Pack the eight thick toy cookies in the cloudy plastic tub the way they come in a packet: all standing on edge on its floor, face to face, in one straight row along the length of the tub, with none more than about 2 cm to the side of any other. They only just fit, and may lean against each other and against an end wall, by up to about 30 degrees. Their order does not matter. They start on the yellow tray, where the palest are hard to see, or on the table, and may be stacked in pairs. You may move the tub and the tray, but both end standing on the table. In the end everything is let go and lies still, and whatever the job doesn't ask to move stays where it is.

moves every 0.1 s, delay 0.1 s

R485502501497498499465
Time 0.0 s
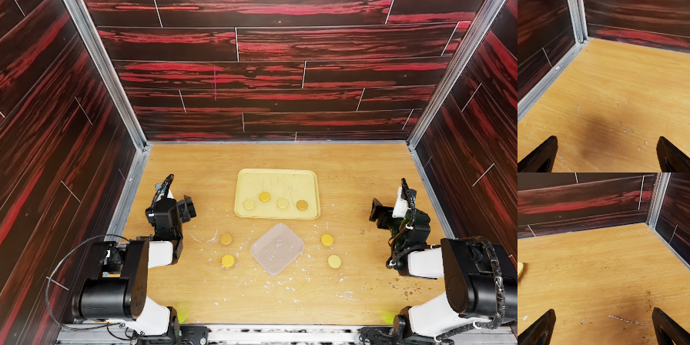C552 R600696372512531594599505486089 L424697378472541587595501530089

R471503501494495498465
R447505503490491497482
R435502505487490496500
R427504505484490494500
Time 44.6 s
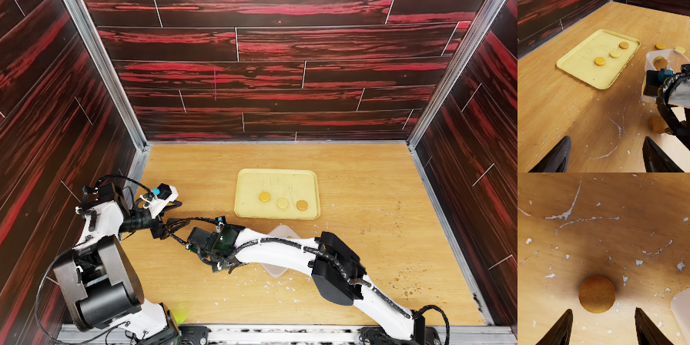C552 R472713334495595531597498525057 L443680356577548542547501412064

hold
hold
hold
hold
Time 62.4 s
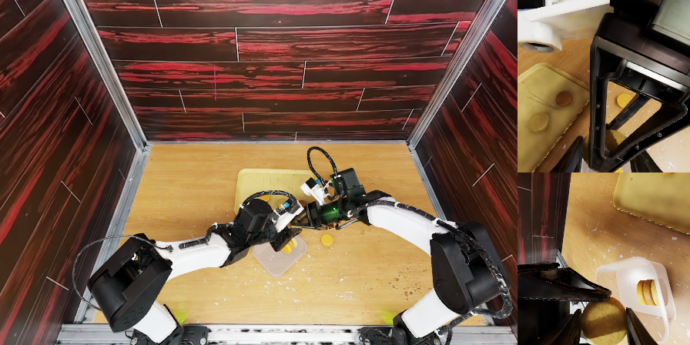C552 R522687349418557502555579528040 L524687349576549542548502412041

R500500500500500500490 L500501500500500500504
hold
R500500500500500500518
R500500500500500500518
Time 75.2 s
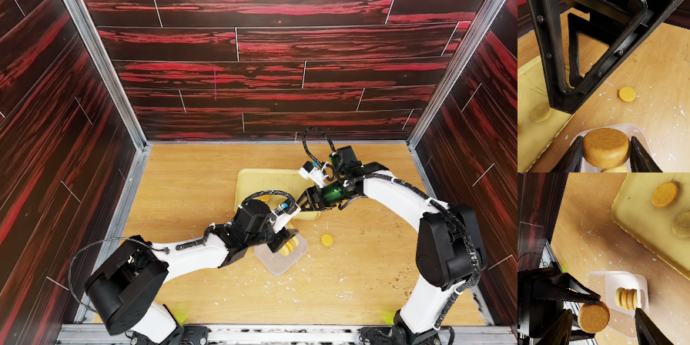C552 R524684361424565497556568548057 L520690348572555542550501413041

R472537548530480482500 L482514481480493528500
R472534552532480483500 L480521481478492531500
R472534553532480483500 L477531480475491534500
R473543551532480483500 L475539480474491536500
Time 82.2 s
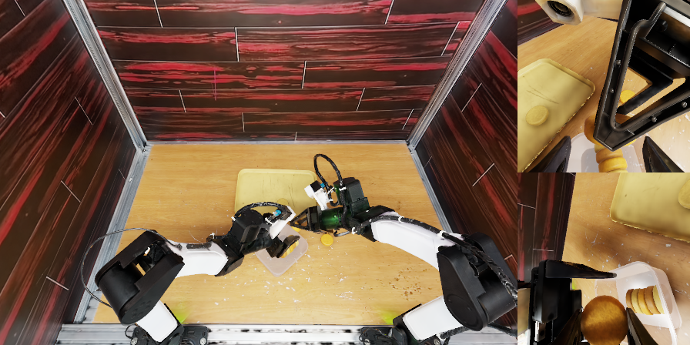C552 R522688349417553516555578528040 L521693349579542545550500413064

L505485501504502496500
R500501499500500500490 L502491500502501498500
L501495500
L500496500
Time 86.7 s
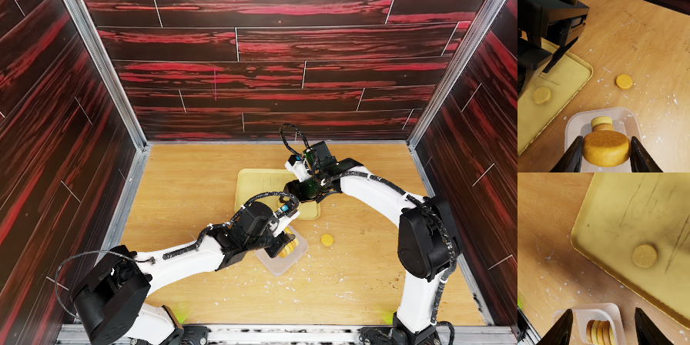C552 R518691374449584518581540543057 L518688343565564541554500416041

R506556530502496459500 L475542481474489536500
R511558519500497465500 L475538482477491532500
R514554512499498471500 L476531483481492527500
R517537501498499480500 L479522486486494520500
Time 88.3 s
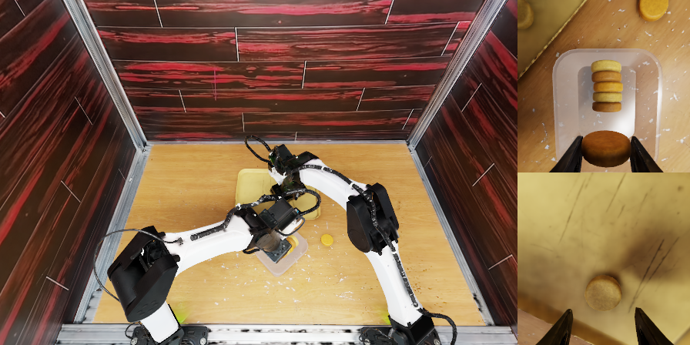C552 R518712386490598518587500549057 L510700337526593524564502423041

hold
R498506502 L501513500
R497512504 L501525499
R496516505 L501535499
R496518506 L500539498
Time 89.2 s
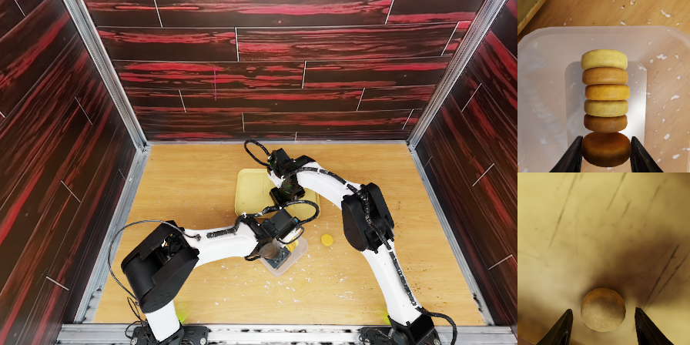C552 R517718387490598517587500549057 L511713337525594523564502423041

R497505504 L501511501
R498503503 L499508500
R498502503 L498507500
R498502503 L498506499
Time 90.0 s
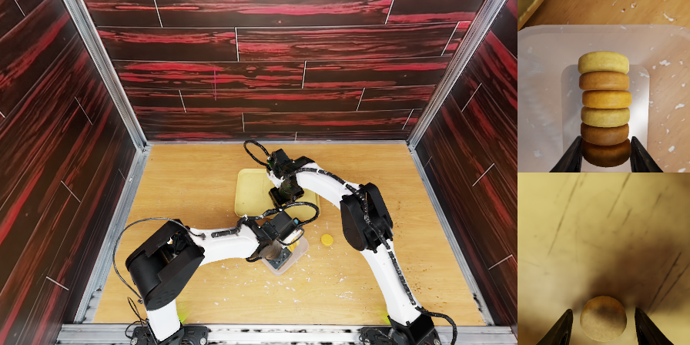C552 R517719388490598519587500549057 L512715338527593524564501423041

R501502499 L499502500
hold
hold
hold
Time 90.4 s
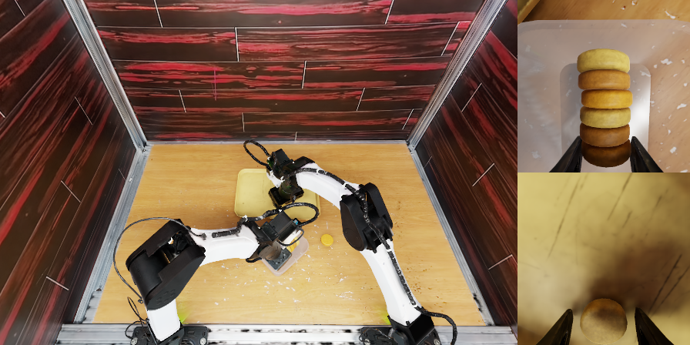C552 R516719388489598519587500549057 L512716338527593524564501423041

hold
hold
hold
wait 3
R500498500500501500476 L499501499499500500514
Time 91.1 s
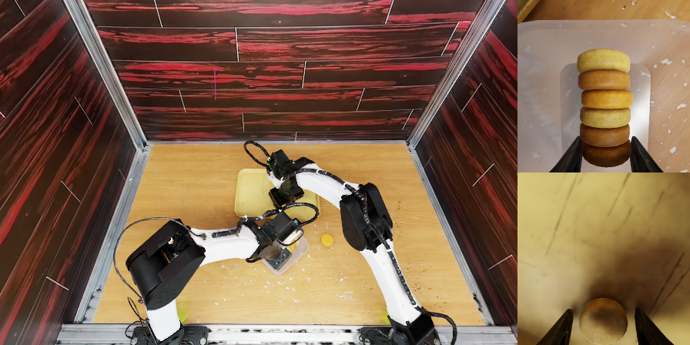C552 R517719388490598519587500549057 L512716338527593524564501423041

R500499500500501500476 L499501499499500500511
R500499501500501500487 L499500499499500500507
R500499500500501500494
R500498500500500500493
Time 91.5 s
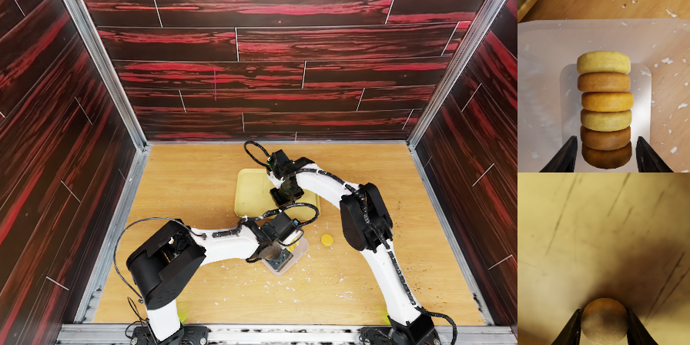C552 R517720388490598519587500549040 L512716338527593524564501423052

R499499500500500500493
R500485499499500503504 L499489499
R500472499497501505500 L499478498
R501456486493500513490 L499459498
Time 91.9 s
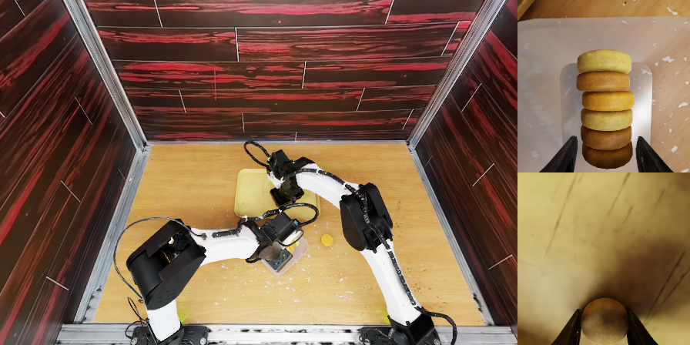C552 R517719387490598518587500549040 L511716337526594523564501423052

R501442474489500522490 L501441500
R506440458485501529504 L507431507508503490500
R506441448484501534500 L509433510512506484500
R502447443483500537500 L509447511515509479512
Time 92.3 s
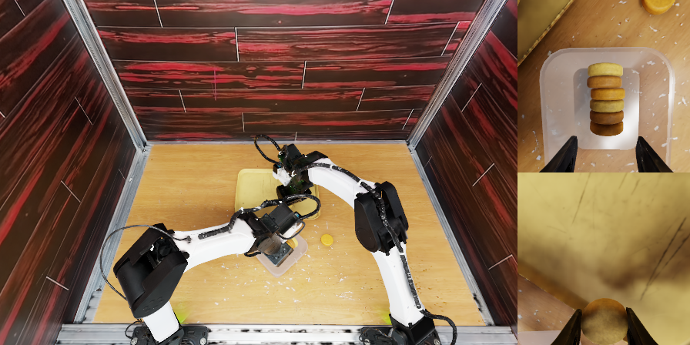C552 R520709378474596506586521546040 L511703338528593525564501423052

R496452443483499539490 L511458514517511477512
R493454446484499539490 L514463517519512475508
R494453447484500539504 L520459520522513472500
R493455456488500535500 L528458524522512471500
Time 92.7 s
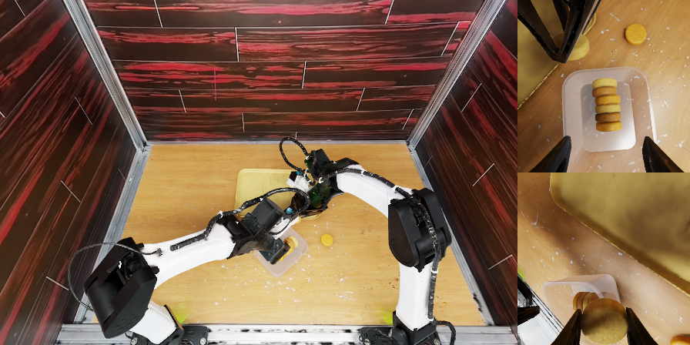C552 R523699360445583489576555536040 L511696339546583531557499418064

R493458465491499531500 L533459527522512472500
R491466481496499523490 L537469526518509478500
R491475491498499516490 L536480523514507484500
R493480498500499510504 L526487516509504489500
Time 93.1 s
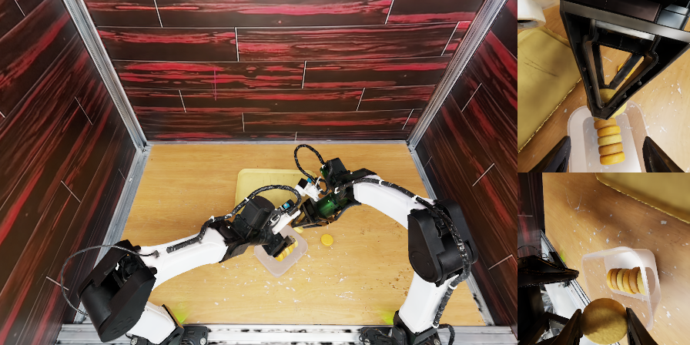C552 R523692350427566483561574528040 L518691345564567537550499414064

R495483499501499508500 L518485511508503492500
R497485499501499506500 L513477509508502492500
R497486499502499506500 L511478508507502493500
R498488500502500504500 L509480507506502494500
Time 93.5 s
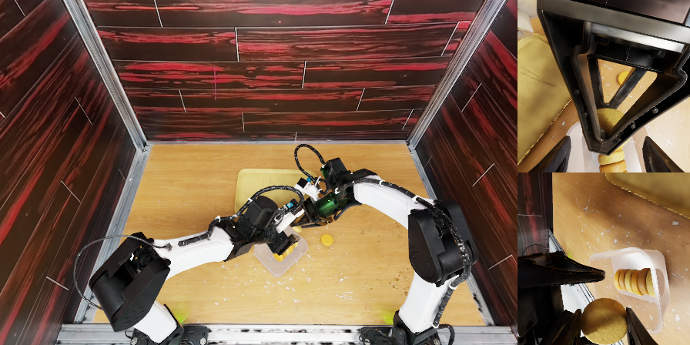C552 R522690349424563482557577527040 L521693347566565537549500413064

R498490500502500503500 L509481506506502494500
R499494500502500502490 L508482505505502495500
L507485504504501496500
R501502500500500500504 L504488503503501497500
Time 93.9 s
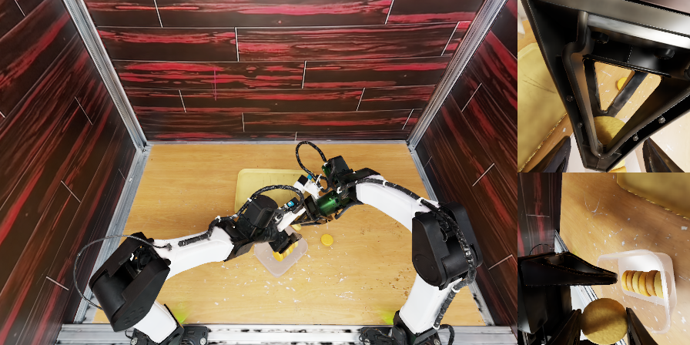C552 R521687349422560483554579529040 L522690348569562538548501412064

R501503499 L503491502
R501503499 L501495501
R501502499499500499490 L500496500
L500497500
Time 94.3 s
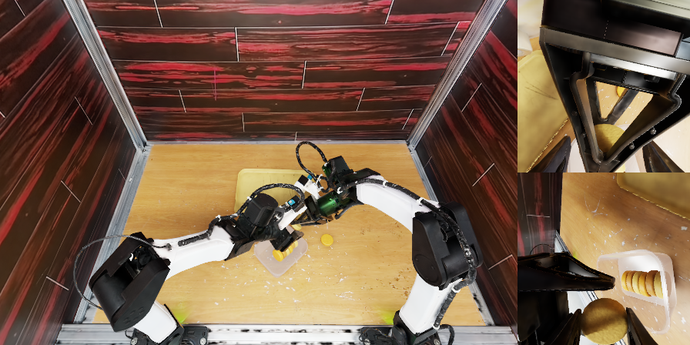C552 R522687349422560483554579529040 L523688348570559539547502412064

R500501500500500499504 L499498500
hold
hold
R500501500500500499490
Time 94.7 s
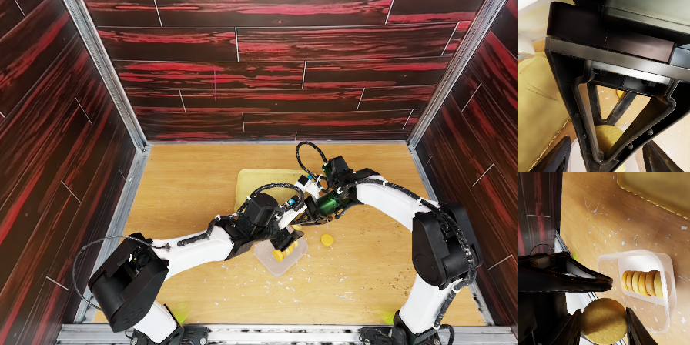C552 R522687349422560483554579529040 L523688348571559539547502412064

hold
R500501500500500499504
L500501499499500500470
L500501499499500500470
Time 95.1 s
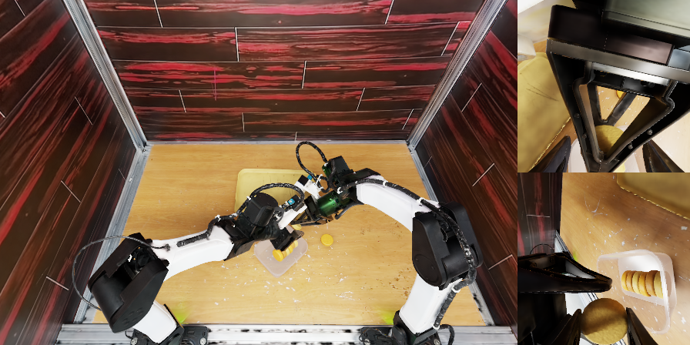C552 R522687349422560483554579529040 L523688348571559539547502412058

R500501500500500499490 L500501499499500500483
L500501499499500500494
R501501501500500500504 L500501499499500500494
L500501499499500500494
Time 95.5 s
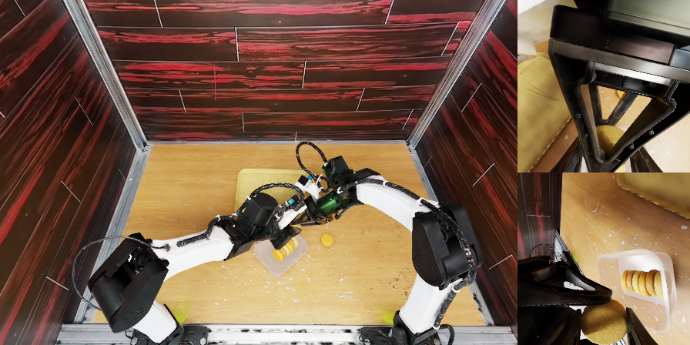C552 R522687349422560483554579529040 L523688348571559539547502412041

L500501499499500500504
R500501500500500500490
R500500501500500500517
R500501500500500500518
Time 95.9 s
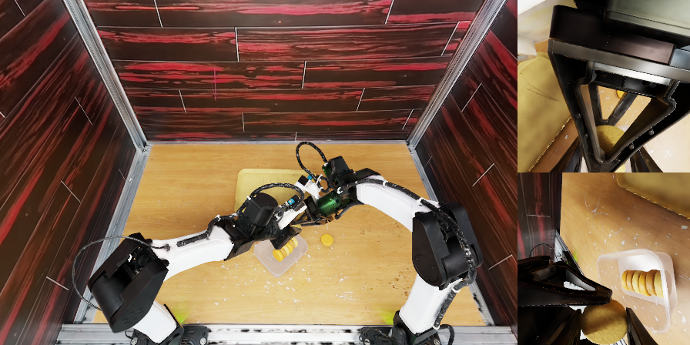C552 R522687349422560483554579529042 L523688348571559539547502412041

R500501501500500500513
hold
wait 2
R509494503
R518487505
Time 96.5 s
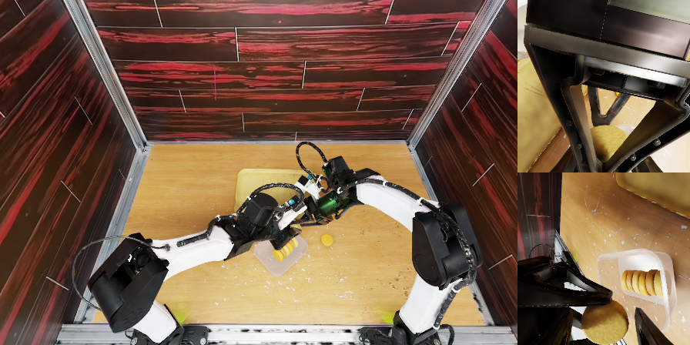C552 R522687349422560483554579529057 L523688348571559538547501412041

R529491506504499492500 L493504497499498503500
R535499504507498484500 L486509492497498506500
R535512498509497476500 L479511486491496513500
R534520495511496471500 L473513481486494519500
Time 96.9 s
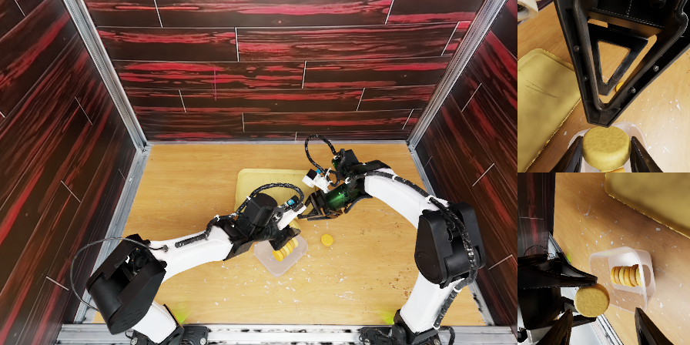C552 R529685353427567486561573532057 L522688347569561538548501412041

R534523496514497468500 L473518479482492526500
R534523498516497467500 L473521477480491529500
R534527497516497466500 L473529476477491532500
R534530499515497466500 L470540476475490535500
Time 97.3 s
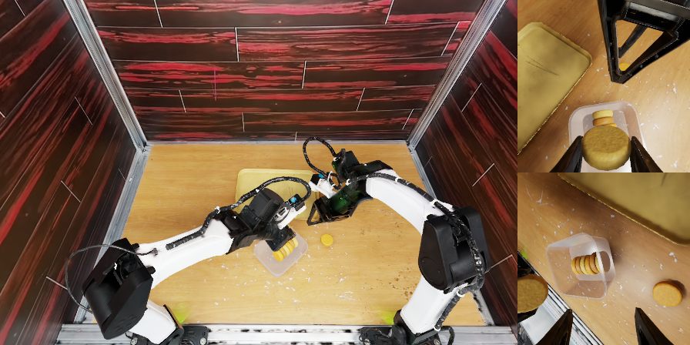C552 R538692352451587493578548540057 L518686343556576533553499415041

R534537502516498467500 L468547476473490537500
R534541505516498468500 L468545475474490537500
R528539506515499474500 L470537477478492532500
R521533509513499480500 L473530479482493528500
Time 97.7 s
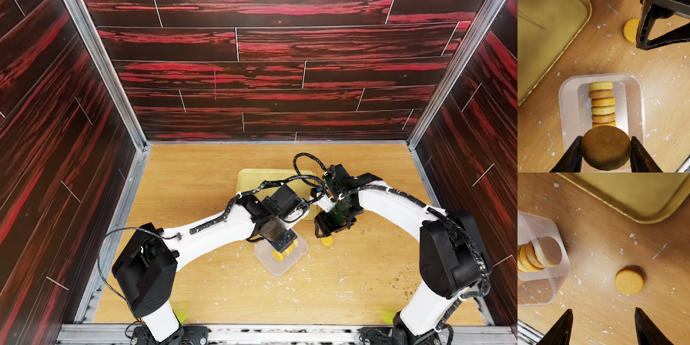C552 R547704349481598500587517547057 L515694340529594519560497420041

R512520511511500488500 L475524482487495521500
R507511510508501494500 L480518487491497515500
R504507506504501497500 L483514490494498511500
R502506502502501498500 L487513492496499509500
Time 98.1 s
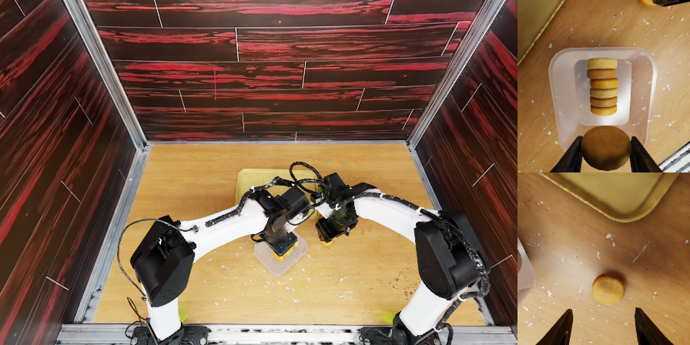C552 R551710351492599509587503549057 L511697337515598510564498423041

R502506499 L489512494496500508500
R503506498 L490512495497500507500
R502505498 L492511495497500506500
R501503499 L495507497498500504500
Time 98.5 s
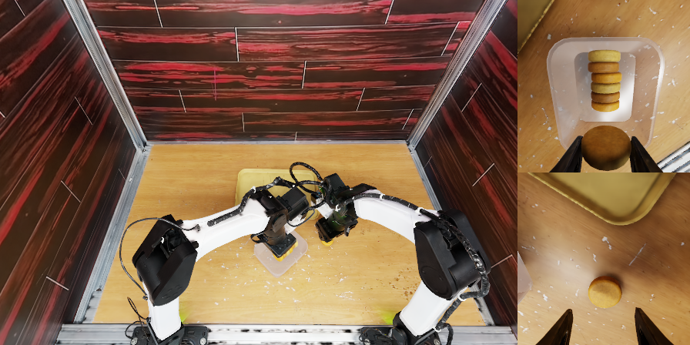C552 R551710351493599510587501549057 L510699336511599508564500423041

L497504497
R499502499 L499502498
R500502499
R500501499
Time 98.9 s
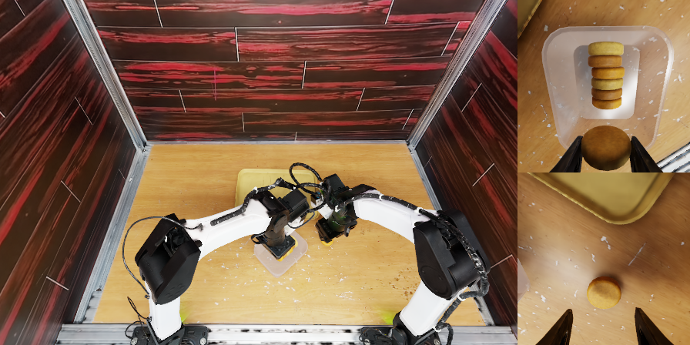C552 R551711351494599511587500549057 L509700336508599507564501423041

hold
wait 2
R500507500 L498513498
R500515501 L497525496
R500520501 L496534495
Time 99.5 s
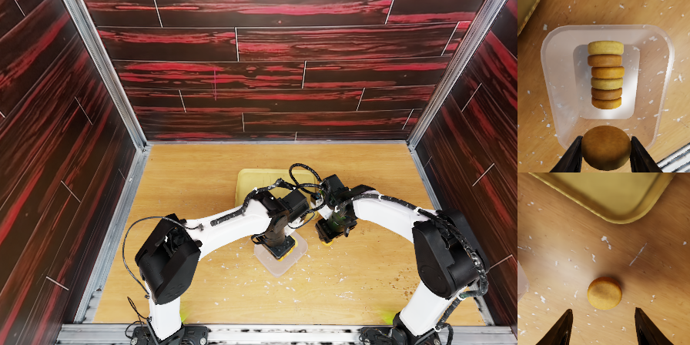C552 R551712351494599510587500548057 L508701335507599507564501423041

R499520502 L500534498
R498514505 L505529503
R497509506 L507524504502500497500
R497506506 L506518504502500498500
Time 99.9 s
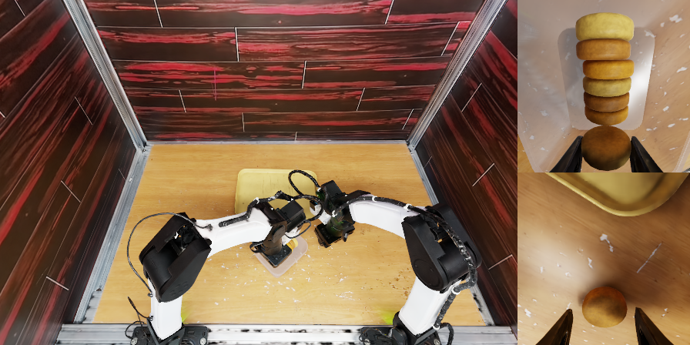C552 R552718351495600508587500548057 L507711334506600505564500423041

R498505504 L505514503
R499503503 L503509503
R499501502 L501507501
L499505500
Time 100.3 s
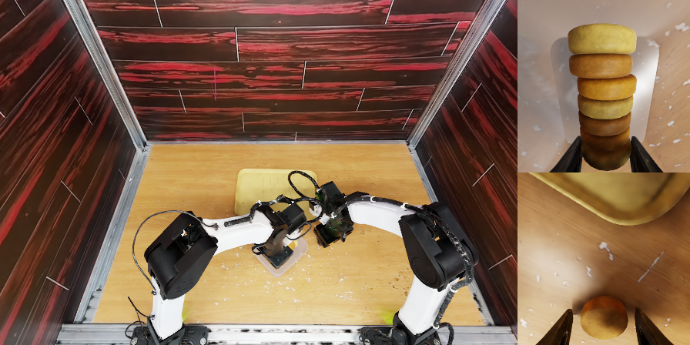C552 R551720352494599510588500548057 L508715334507600507564500423041

L498504500
L498504499
L498504499
L499503500
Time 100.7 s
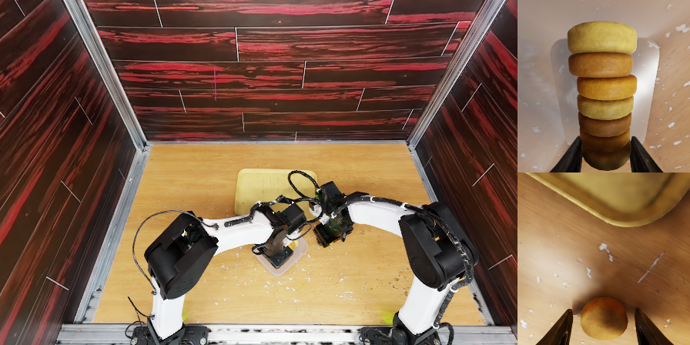C552 R551720352494599510587500548057 L508715335507600507564501423041

L499502500
hold
hold
hold
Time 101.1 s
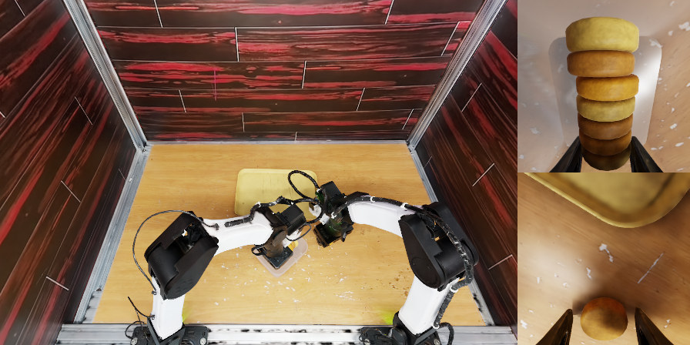C552 R551720352494599510587500548057 L508716334507599507564501423041

hold
hold
R500500500500499500476 L500500500500500500514
R500500500500500500476
R500500500500500500487
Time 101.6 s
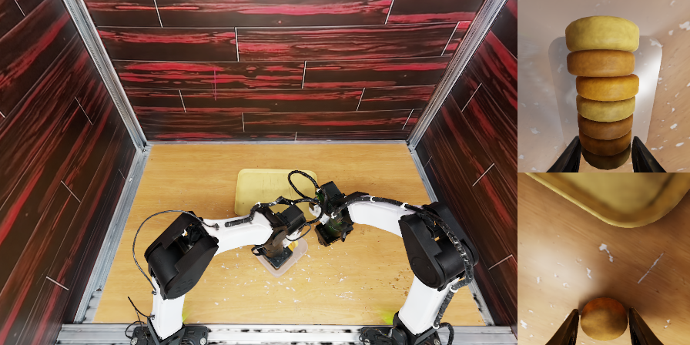C552 R551720352494599510587500548043 L508716334507599507564501423049

R500500500500500500494 L500500500500500500490
R500500500500500500494 L500500500500500500490
R500500500500500500493 L500500500500500500494
hold
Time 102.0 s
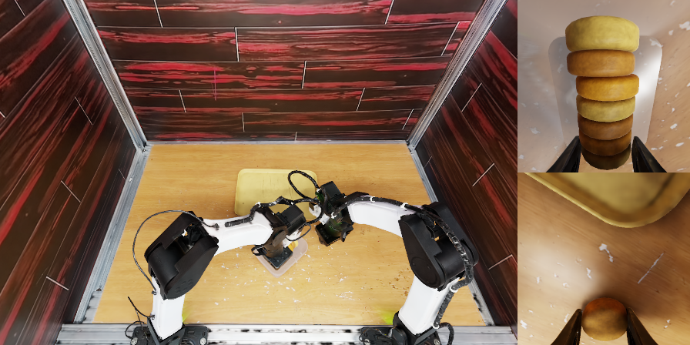C552 R551720352494599510587500548040 L508716334507599507564501423044

R500500500500500500504
hold
R500489500499500502490
R499478500498500503490
R492463499494499510504 L501487501
R484449499492499516500 L501475502
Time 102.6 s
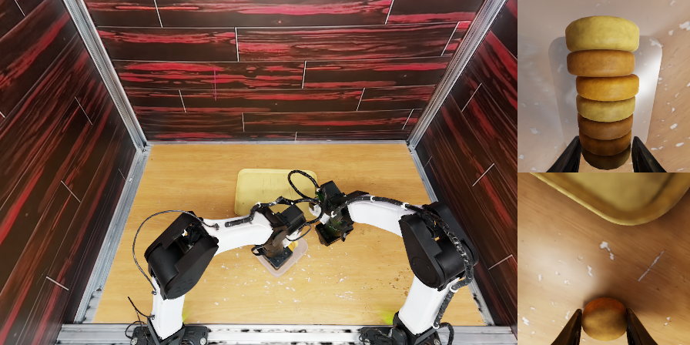C552 R551719351494599508588502548040 L508716334507599507564501423044

R475447496489499523500 L504454504501500498500
R467451490486499527500 L507437507502501497500
R461458484483498529500 L510434510508504489500
R459462482481498531500 L511438512514507481500
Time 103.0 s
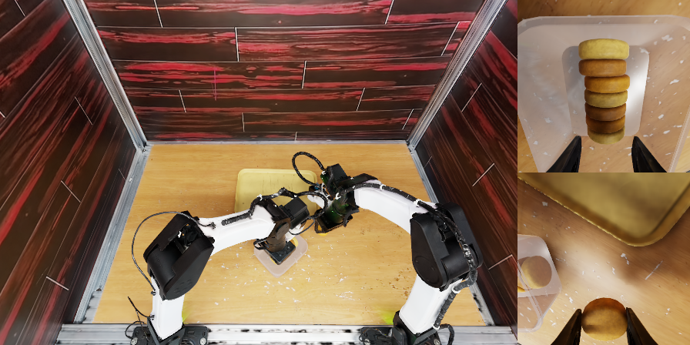C552 R544706354474597501586522546040 L510707336508599508564501423044

R457465483479498531500 L510449512517509476520
R457467485478498532500 L513457516520511473520
R458467486479499531500 L518461522521512470511
R460464486480500531500 L524460524523513468500
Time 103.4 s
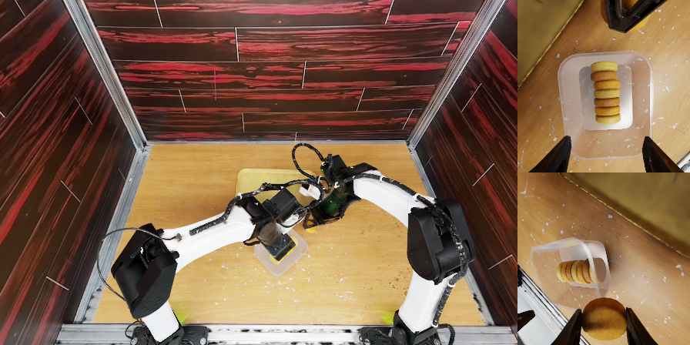C552 R533697353449585486575552542040 L510695338527594520559500420064

R466466488483500527500 L530461526524513468500
R471469491486500523500 L536461528524513468500
R481476493490500516500 L538472526519510475500
R488482494493500511500 L538481525515508481500
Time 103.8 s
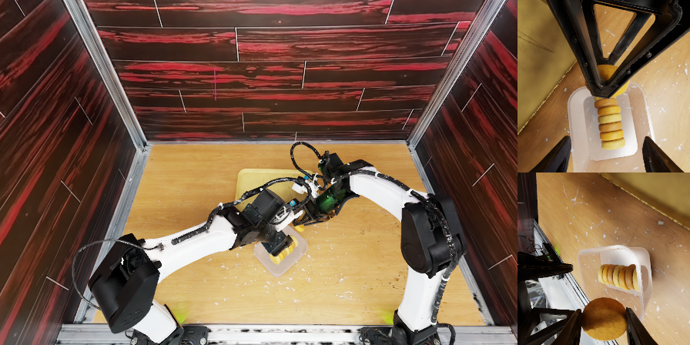C552 R524691351431569476561572534040 L515691343550581530552499415064

R492486495495500508500 L530483518511506487500
R494489496496500506500 L521488512507504491500
R495490497496500505500 L514485507506504493500
R496491497497500504500 L511483505505503493500
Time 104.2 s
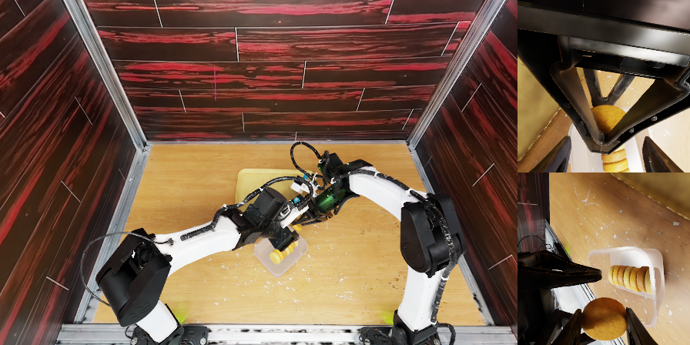C552 R523689350428565475557576531040 L521691348558575533550500413064

R497492498498500503500 L510485504505503494500
R498494498 L509486503504503495500
R499497499 L508487502504503496500
R499498500 L505490501503502497500
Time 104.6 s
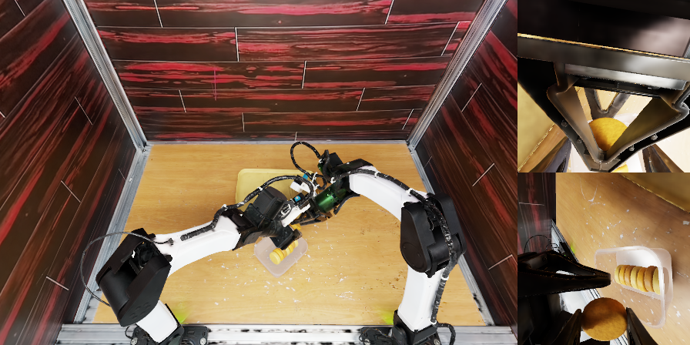C552 R522688350426562473555578530040 L522690348560572534549501413064

L503491501502501497500
L502493502
L501494501
L500495500
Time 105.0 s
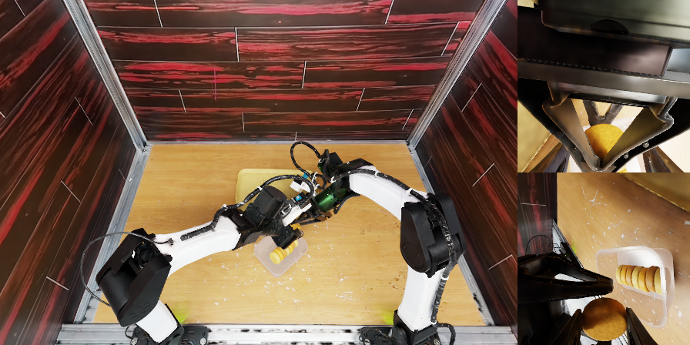C552 R522687350426561473555579529040 L523689348562570534547501412064

L500496500
L500496500
L500496500
L500498500
L499499501
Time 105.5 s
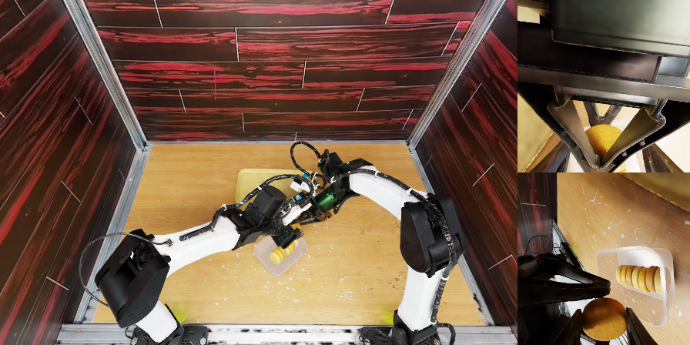C552 R522687350426561473555579529040 L523688348563570535547501412064

hold
hold
L500500500500500501471
L500500500500500501471
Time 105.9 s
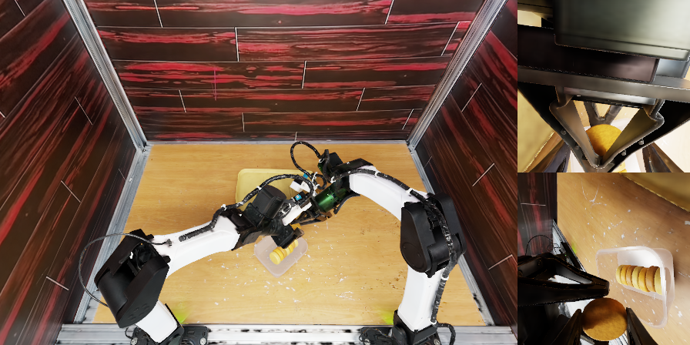C552 R522687350426561473555579529040 L523687348563569535547501412057

L500500500500500501484
L500500500500500500494
L500500500500500500494
L500500500500500500494
L500500500500500500504
hold
R501500500500500500518
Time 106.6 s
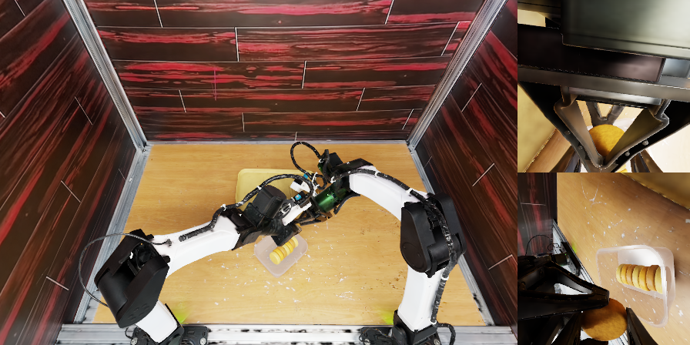C552 R522687349426561473555579529040 L523687349563570535547501412041

R501500500500500500518
R501500500500500500512
hold
hold
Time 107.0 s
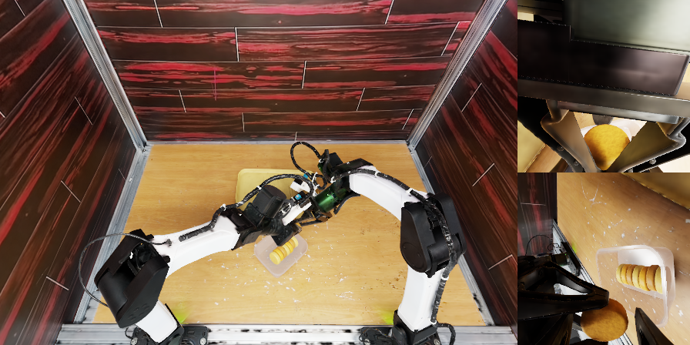C552 R522687349426561473555579529057 L523687349563569535547501412041

hold
R504496501
R508493503
R515488507 L493505494498499503500
R522486508501500499500 L485510489496498506500
R530489510501500497500 L477512481490496513500
R534494510502499494500 L470515476485494520500
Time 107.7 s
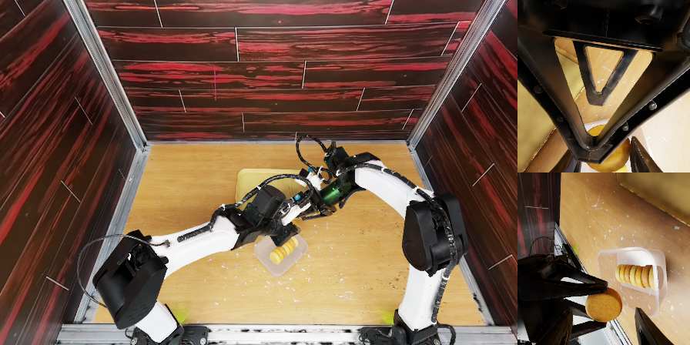C552 R526683353425562476554578531057 L522687348561571534548501412041

R539499513503499491500 L468520473481492526500
R541505514504499489500 L469521472479491529500
R542510515504499488500 L468530472476489531500
R541512514504499487500 L466540472474488535500
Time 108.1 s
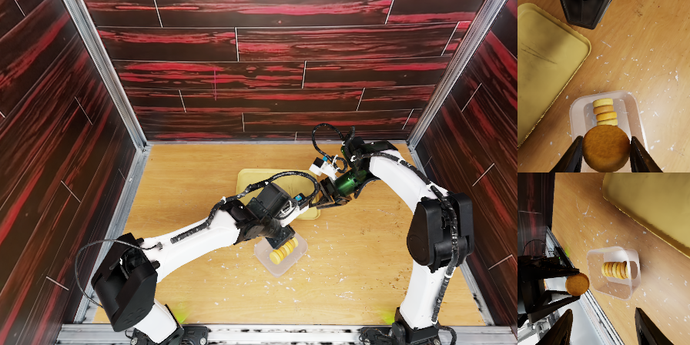C552 R537679359429568483560572536057 L517686342546584527552500414041

R537511513503498488500 L465545471473488536500
R533510511503498489500 L466541471474489536500
R527510507501498491500 L469533474478490531500
R523511504500498493500 L471527476481491527500
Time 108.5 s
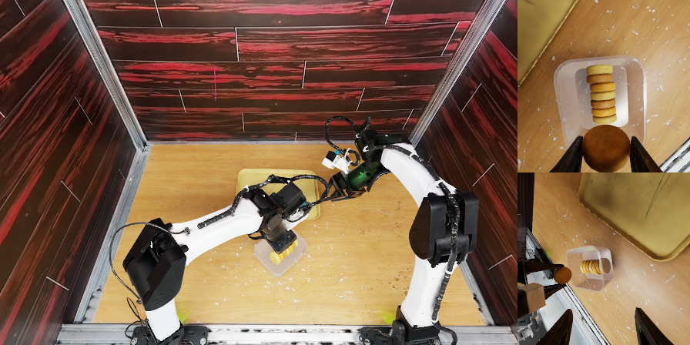C552 R548679365436576489567563540057 L512694338518598511559498419041

R515510501499499495500 L475520481487494520500
R509509499498499497500 L480515485491496515500
R504508497497499498500 L483512488494497511500
R503508497496499498500 L487511491495498509500
